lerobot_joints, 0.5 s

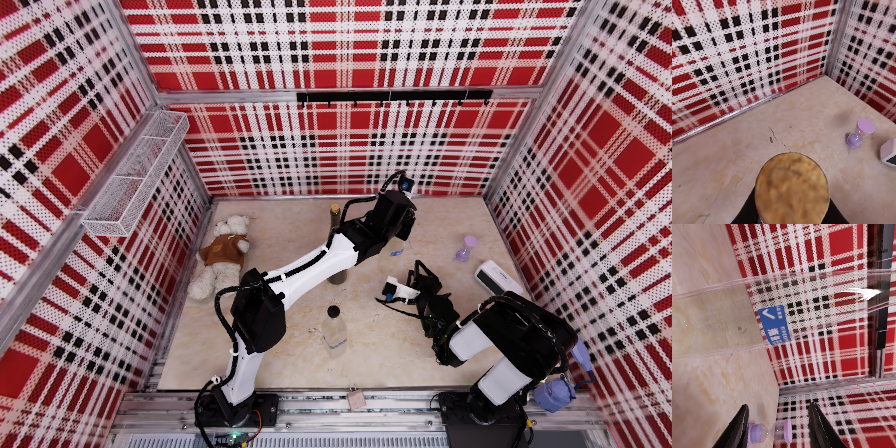R joints 34 95 11 80 30 -74, 334 -178 138, 99 8 -7, 9 -23 97, 44. L joints -50 117 110 -19 -17 -7, 424 -127 288, 76 -48 -44, -54 -84 -2, 29. Camera -120 49 898, 64 0 -77, 0 -100 -1
{"right_j1.pos": 34.5, "right_j2.pos": 95.1, "right_j3.pos": 10.6, "right_j4.pos": 79.9, "right_j5.pos": 29.6, "right_j6.pos": -74.1, "right_grip.pos": 46, "left_j1.pos": -50.2, "left_j2.pos": 117.3, "left_j3.pos": 110.5, "left_j4.pos": -19.2, "left_j5.pos": -16.7, "left_j6.pos": -6.8, "left_grip.pos": 30}

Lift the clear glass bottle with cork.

{"right_j1.pos": 42.8, "right_j2.pos": 100.6, "right_j3.pos": 16.6, "right_j4.pos": 82.5, "right_j5.pos": 40.3, "right_j6.pos": -86.4, "right_grip.pos": 46, "left_j1.pos": -50.2, "left_j2.pos": 118.2, "left_j3.pos": 111.1, "left_j4.pos": -19.3, "left_j5.pos": -15.7, "left_j6.pos": -6.7, "left_grip.pos": 0}
